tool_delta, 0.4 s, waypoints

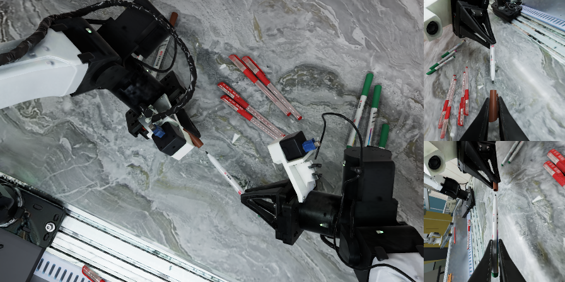R 60 671 9, -84 50 20, 54 71 45, 9. L -35 672 108, 62 61 -49, -74 26 -62, 13. Camera 746, 0 99 14, 100 0 0

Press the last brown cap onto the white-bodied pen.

R500500500500500500491 L500498500500499501487
